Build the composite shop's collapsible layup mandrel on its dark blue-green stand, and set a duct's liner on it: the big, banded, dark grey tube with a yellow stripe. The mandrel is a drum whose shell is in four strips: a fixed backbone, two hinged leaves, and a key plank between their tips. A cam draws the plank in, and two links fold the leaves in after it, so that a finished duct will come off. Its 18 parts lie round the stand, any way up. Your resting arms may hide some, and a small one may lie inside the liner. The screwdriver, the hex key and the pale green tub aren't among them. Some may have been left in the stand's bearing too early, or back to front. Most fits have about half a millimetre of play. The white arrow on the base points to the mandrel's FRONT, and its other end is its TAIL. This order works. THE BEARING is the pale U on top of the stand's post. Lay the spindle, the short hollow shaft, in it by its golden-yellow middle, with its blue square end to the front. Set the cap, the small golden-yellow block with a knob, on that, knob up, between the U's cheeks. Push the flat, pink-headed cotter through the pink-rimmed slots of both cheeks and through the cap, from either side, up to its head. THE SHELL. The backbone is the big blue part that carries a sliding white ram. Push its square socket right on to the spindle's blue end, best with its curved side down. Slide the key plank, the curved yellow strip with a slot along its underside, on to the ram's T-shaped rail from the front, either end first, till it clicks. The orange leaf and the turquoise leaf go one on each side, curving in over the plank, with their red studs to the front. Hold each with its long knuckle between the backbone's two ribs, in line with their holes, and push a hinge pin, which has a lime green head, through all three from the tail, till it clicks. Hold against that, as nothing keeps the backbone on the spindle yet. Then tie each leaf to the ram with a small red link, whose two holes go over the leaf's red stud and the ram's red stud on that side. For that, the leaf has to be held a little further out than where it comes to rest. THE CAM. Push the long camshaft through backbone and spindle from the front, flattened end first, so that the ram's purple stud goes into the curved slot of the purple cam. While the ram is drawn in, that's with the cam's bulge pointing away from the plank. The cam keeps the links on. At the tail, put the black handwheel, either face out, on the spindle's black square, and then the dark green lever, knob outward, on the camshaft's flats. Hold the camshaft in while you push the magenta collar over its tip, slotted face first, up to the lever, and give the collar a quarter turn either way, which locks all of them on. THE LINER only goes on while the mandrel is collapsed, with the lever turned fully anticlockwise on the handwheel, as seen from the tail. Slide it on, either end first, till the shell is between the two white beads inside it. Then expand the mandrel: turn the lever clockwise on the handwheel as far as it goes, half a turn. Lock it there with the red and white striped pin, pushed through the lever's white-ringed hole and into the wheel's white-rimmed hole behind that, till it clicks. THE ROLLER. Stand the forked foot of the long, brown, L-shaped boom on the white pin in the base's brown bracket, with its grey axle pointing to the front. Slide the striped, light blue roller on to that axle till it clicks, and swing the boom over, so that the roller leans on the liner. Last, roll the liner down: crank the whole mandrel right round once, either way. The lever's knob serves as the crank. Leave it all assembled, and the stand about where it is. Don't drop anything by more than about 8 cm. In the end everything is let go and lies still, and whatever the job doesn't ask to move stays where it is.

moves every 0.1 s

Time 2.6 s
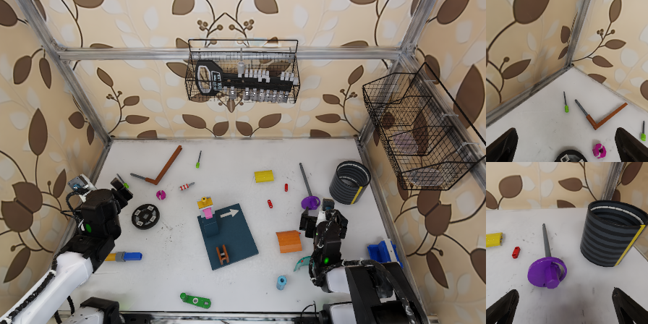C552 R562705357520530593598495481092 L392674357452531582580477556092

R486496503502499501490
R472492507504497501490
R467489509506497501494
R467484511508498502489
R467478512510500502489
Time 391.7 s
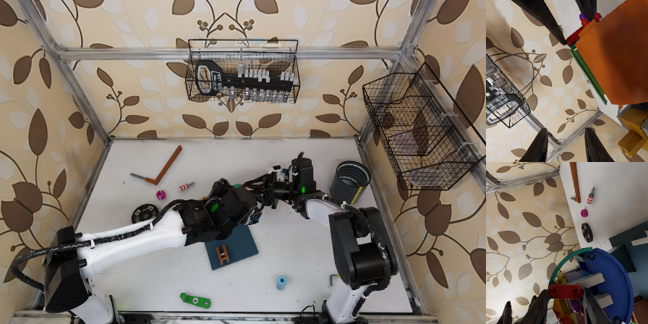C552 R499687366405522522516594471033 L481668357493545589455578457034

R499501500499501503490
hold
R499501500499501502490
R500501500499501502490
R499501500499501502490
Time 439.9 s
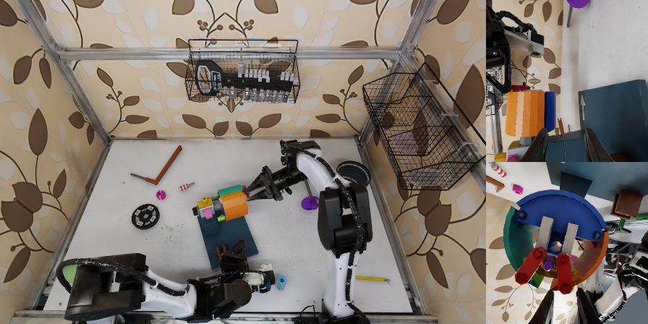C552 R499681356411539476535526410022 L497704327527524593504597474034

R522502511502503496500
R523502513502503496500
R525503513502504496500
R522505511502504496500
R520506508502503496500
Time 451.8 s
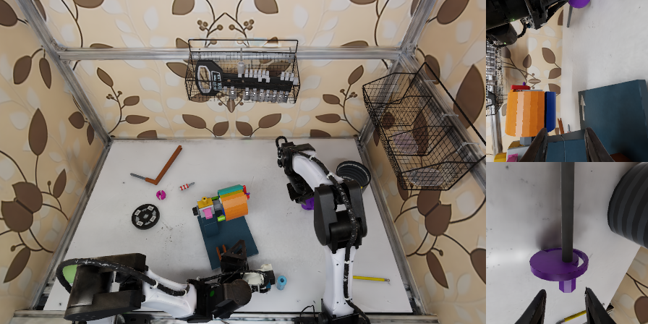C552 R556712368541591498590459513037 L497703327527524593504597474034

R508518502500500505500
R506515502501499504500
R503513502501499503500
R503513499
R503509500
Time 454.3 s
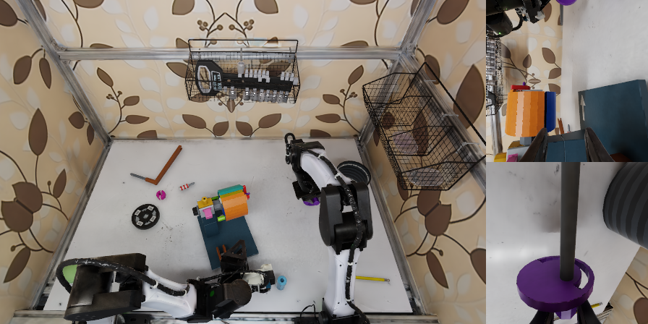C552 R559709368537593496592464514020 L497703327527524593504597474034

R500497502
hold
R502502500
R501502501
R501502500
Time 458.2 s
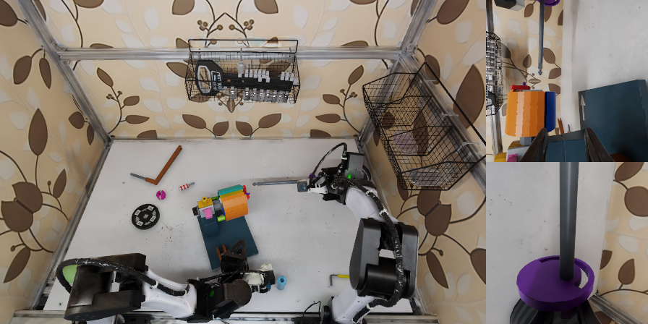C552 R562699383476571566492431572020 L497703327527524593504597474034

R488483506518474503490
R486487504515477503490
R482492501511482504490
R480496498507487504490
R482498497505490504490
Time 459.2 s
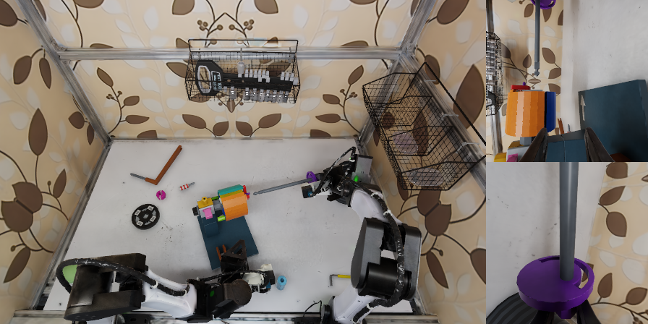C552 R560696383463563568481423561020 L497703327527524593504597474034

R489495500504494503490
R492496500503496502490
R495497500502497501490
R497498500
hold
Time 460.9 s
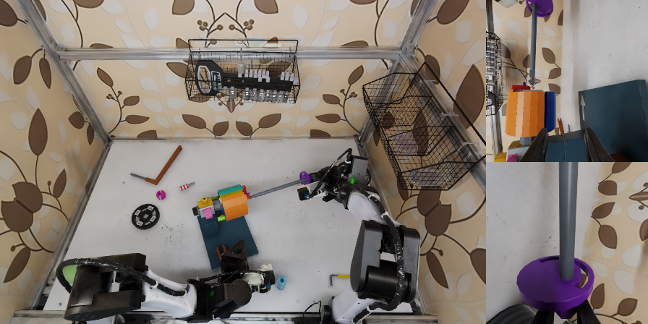C552 R555695382457559568479420557020 L497703327527524593504597474034

R499500499499503501490
R499500500499503500490
R499500500499503500490
R499500500499504500490
R498501499499504500490
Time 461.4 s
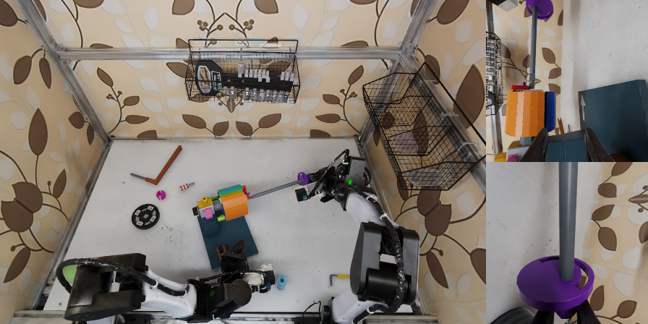C552 R553695381457559568479420556020 L497703327527524593504597474034

R498500499499504500490
R498500499499503501490
hold
R498501500
R498502500
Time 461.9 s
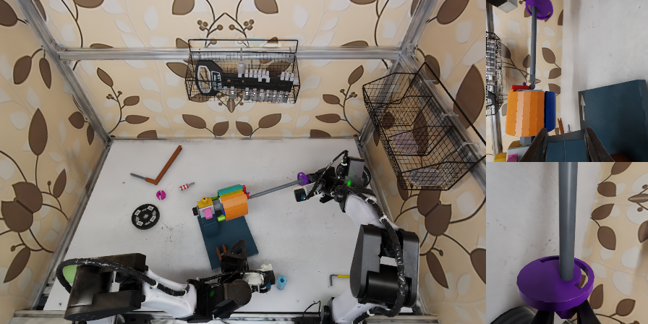C552 R553694381458559569479420556020 L497703327527524593504597474034

R498502500
R498502500
R498502500
hold
R502501500
R503501500
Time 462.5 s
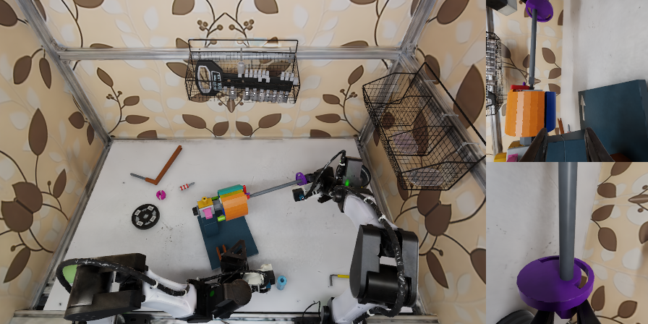C552 R551695381457559568480420557020 L497703327527524593504597474034

R503501500
R503501500
R503500500
R502500500
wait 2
R500500499
hold
R498500499
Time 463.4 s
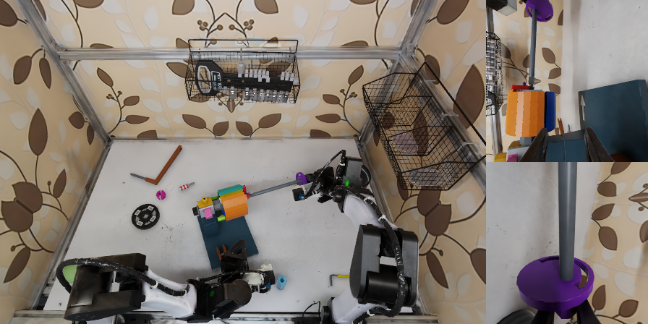C552 R551695381458560568481420558020 L497703327527524593504597474034

R498499498
R498499498500501499490
R497499498
R496499498
R494499498
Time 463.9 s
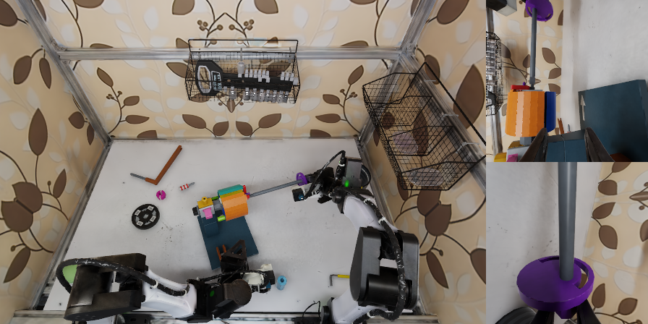C552 R551694381459560569481421558020 L497703327527524593504597474034

R493500498
R492500498
R492499498
R492498499
R493497500
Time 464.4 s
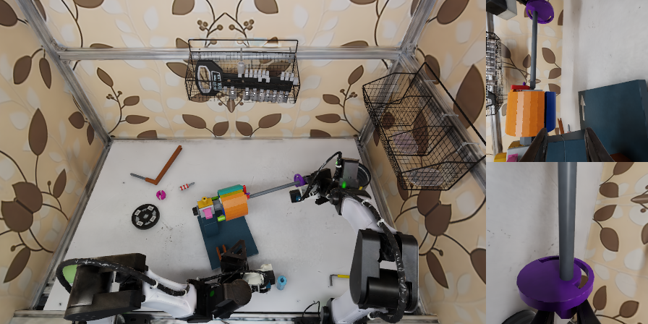C552 R549695380459561568481421559020 L497703327527524593504597474034

R492498500
R492498499
R492498499
R491498499
R490499499
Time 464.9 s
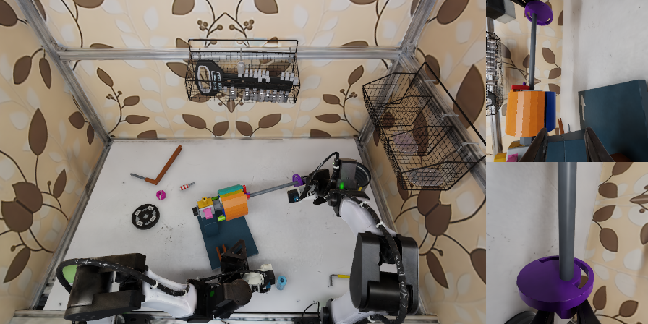C552 R548694379460561569482421559020 L497703327527524593504597474034

R490500499
R490501499
R491500499
R492499499
R492499499
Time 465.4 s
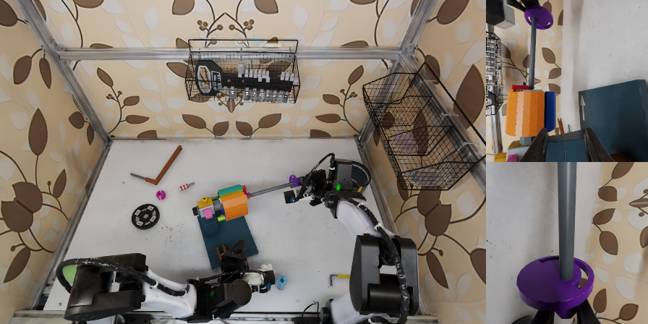C552 R545694378459561568482421559020 L497703327527524593504597474034

R491499499
R490500498
R492501499
R496500500
R497500501
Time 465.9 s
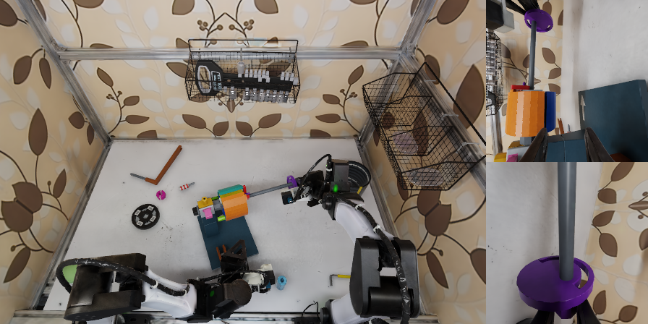C552 R543694378459560568482421559020 L497703327527524593504597474034

R497500501
R498500501
R498500501
R498500501
hold
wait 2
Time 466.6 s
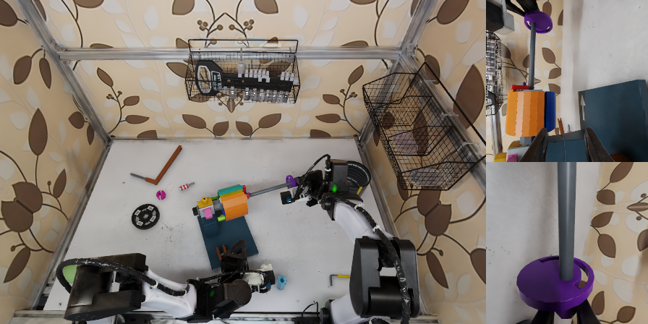C552 R542694378459560569482421558020 L497703327527524593504597474034

hold
hold
R497501499500501500490
R493500498
R490501497
R490501496
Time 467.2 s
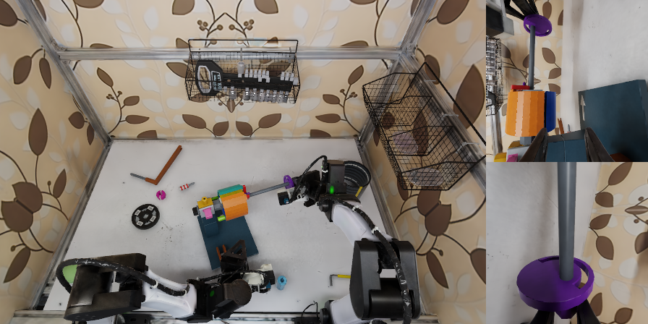C552 R540693377459559569481420557020 L497703327527524593504597474034

R492502497
R494502497
R495502497
R496502497
R494502497
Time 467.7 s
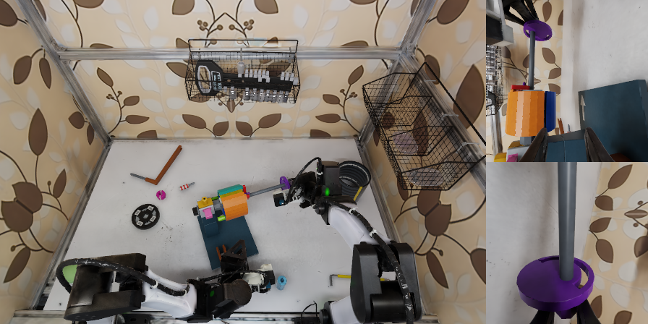C552 R536693376459559569481420557020 L497703327527524593504597474034

R493502497
R490501496
R490502496498502500490
R489501496498503500490
R489502495498503501490
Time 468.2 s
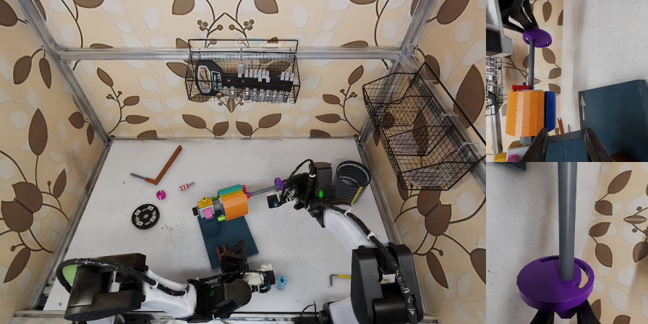C552 R531693375459559569480420557020 L497703327527524593504597474034

R490502495498503501490
R491502496
R493501497
R494501498
R495501498
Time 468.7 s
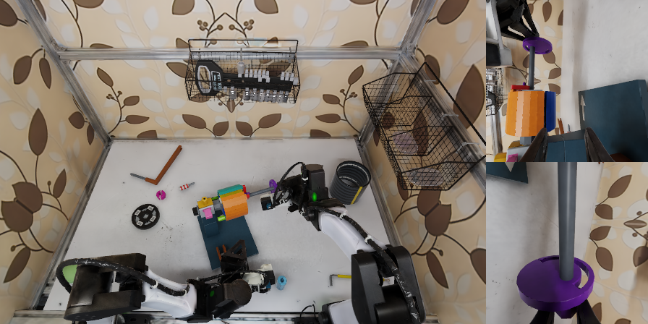C552 R527693373459560569481421558020 L497703327527524593504597474034

R495501498499501500490
R495501498
R497501498
R499501499
hold
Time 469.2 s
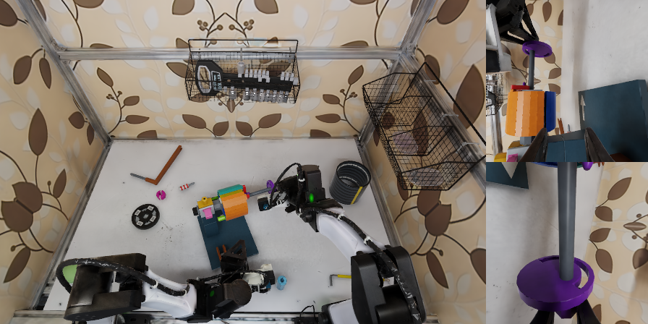C552 R525693372459560569481421558019 L497703327527524593504597474034

R501501500
R501501500
R501501500
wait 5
R496501498
R493500497500502501490
R489500496
R488500496
R488500497
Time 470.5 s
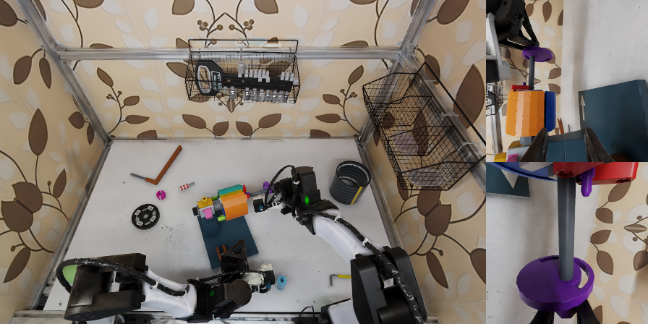C552 R522693371460560569482421558020 L497703327527524593504597474034

R488500497
R488500497
R487500497
R487500497
R488500497
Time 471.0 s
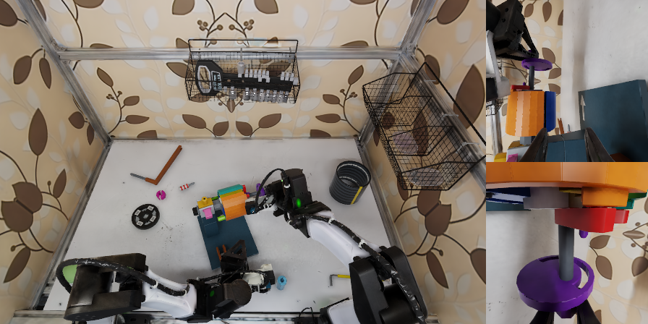C552 R516693369460560569481421558020 L497703327527524593504597474034

R489500497
R490500498
R491500498
R492500499500500500490
R492500499
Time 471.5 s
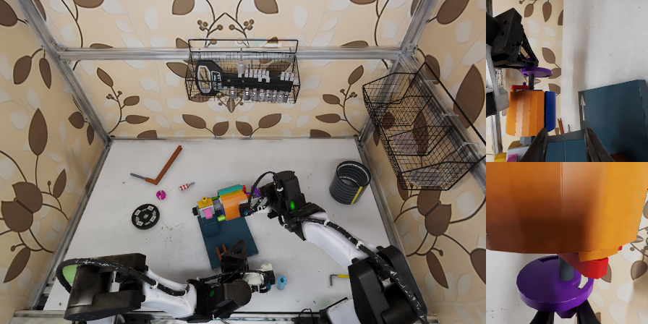C552 R512693367460560569481421558020 L497703327527524593504597474034

R492500498
R491500498
R494500500
R497500501
R499500502
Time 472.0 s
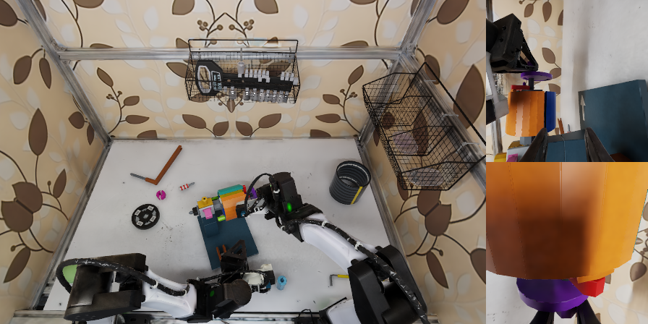C552 R510693367460560569482421558020 L497703327527524593504597474034

R498500502
R498500501
R498500501
R498500501
R498500501
R498500501
R499500502
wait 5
R499500500
R498501499499500500490
R498501499
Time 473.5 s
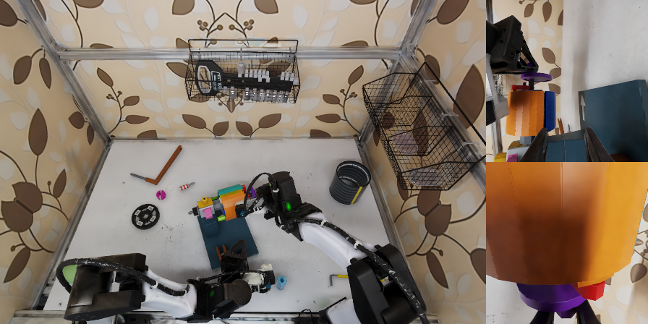C552 R509693367460560569481421558020 L497703327527524593504597474034

R497501498
R497500498
R497501498
R497501498
R497501497
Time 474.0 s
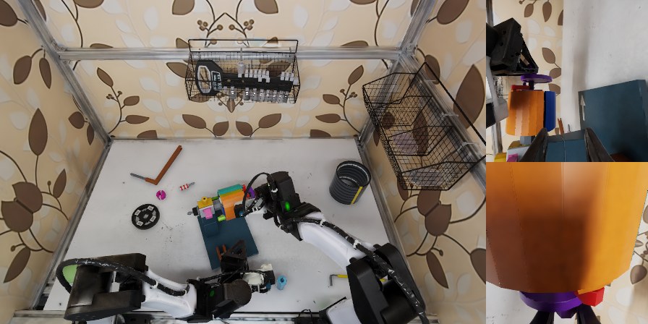C552 R508693367459561568481421558020 L497703327527524593504597474034

R497501497
R497501497
R497501497
R496501497
R495500497
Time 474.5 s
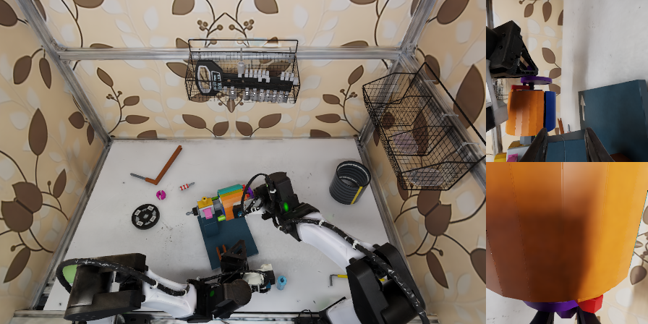C552 R507693366459561569481421558020 L497703327527524593504597474034

R495500497
R495500497499499501490
R495500496
R494500496499499502490
R492499495499498502490
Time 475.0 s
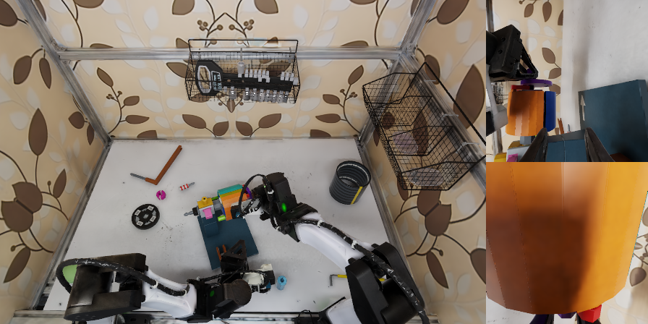C552 R506693366459561568481421558020 L497703327527524593504597474034

R490499494499497503490
R489499494499497503490
R489498494499496503490
R489498494499496503490
R489498494499496503490
R489498494499496503490
R489498494499496503490
R489498494499496503490
R490498494499496503490
R490499494499496503490
R490499494499496502490
R491499495499496502490
R491498495499497502490
R491499495499497502490
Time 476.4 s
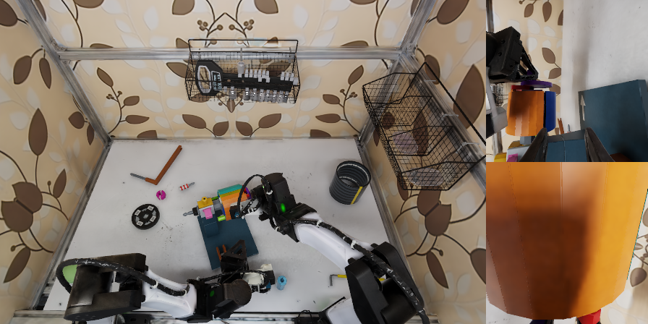C552 R505693365460561568481421559020 L497703327527524593504597474034

R491499495499497502490
R491499495499496503490
R491498495499496503490
R491499495499496503490
R491499495499496503490
R491498495500496503490
R491499495499496503490 L483484499503496502500
R491499495499496503490 L465468498505493505500
R491498495500496503490 L450454499507491505500
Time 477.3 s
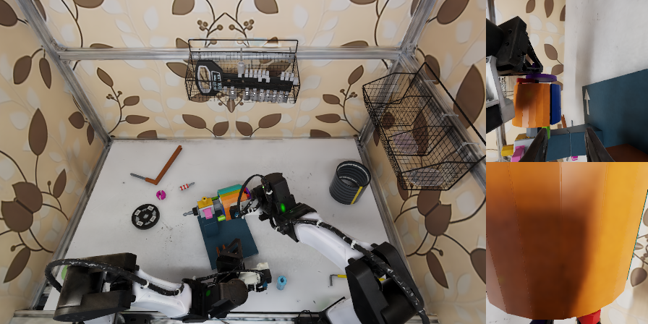C552 R505693365460561568481421559020 L492698327524522594504597476034

R491499495499496503490 L445447499507490505500
R491499495499496502490 L442454501507490507500
R491498495500496502490 L440463502506489510500
R491498495500496503490 L442475505504489513495
R491499495499496503490 L447482507503489514495
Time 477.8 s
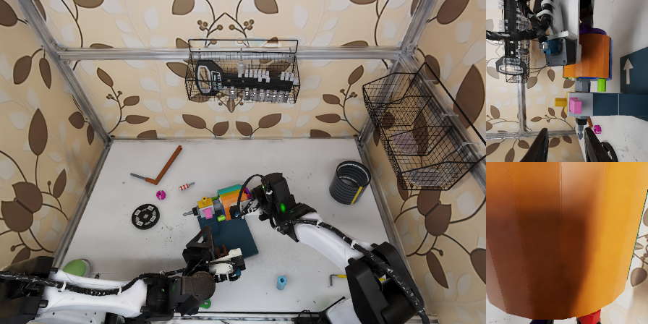C552 R505693365460561568481421559020 L472678327514515598508598484031

R491499495499496502490 L451487509501489514500
R491499495500496502490 L453492512500489515500
R491498495500496503490 L453492515498489514500
R491498495499496503490 L456492516498489513500
R491498495499496502490 L459493519495489513500
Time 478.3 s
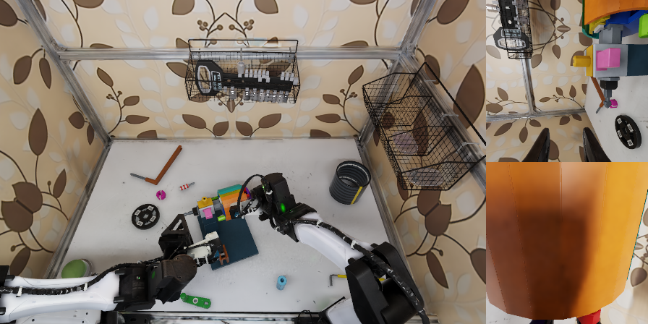C552 R505693365460561568481421559020 L454672333497516599501599484030

R491499495499496502490 L463493522493490513500
R491498495500496503490 L469493522492491511500
R491498495500496503490 L472495524490491510495
R491499495500496503490 L474498527488492510495
R491499495500496503490 L478501526488493509500
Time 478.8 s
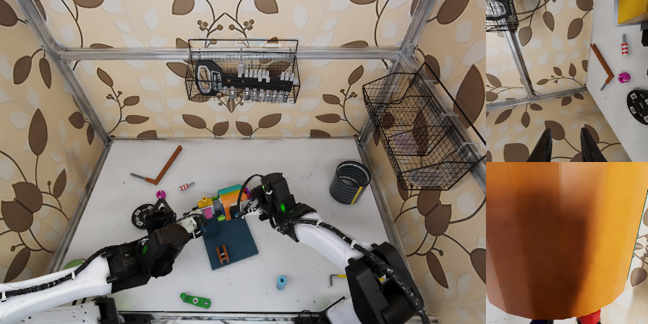C552 R505693365460561568481421559020 L440669344478523595495597475026

R491499495500496503490 L479507527486493508500
R491499495500496502490 L480510528485493508500
R491498495500496503490 L481510527486493506500
R491499495500496503490 L480512527485493505500
R491499495499496503490 L479515527484494504500
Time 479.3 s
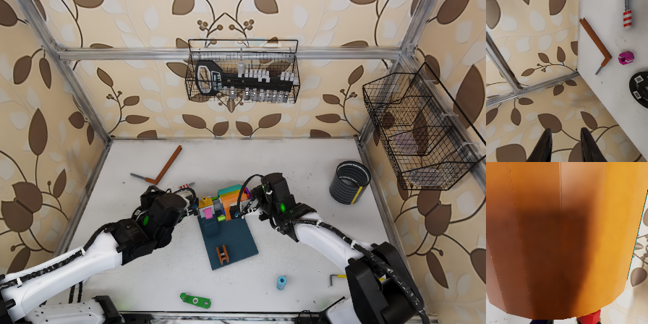C552 R505693365460561568481421559020 L430672356462535586494591459026

R491498495500496503490 L478515527484494503500
R491499495500496503490 L477518526484494502500
R491499495500496502490 L477520524483494501500
R491499495500496502490 L476521524484494500500
R491498495500496503490 L474524522483493499494
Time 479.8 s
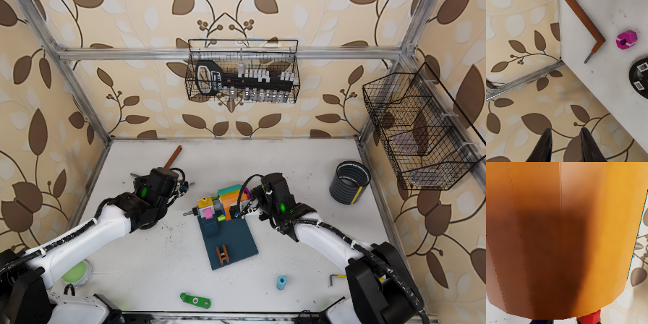C552 R505693365460561568481421559020 L418678367451549572500582443024

R491498495500496503490 L473525520483494498494
R491498495500496503490 L473526519483494498500
R491499495500496503490 L472528516483494497500
R491499495500496502490 L472529515483494496500
R491498495500496503490 L471530513483494495500
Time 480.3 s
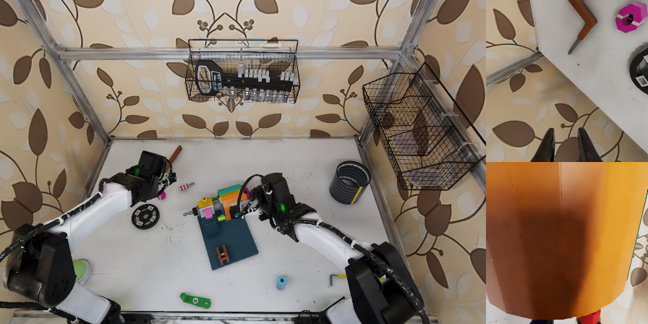C552 R505693365460561568481421559020 L405688375445563555511571430020

R491499495500496503490 L471531510483494494500
R491499495500496503490 L471533507483494493500
R491499495500496503490 L472533505483494492500
R491498495500496503490 L473535502483494491500
R491499495500496502490 L473536500482494490500
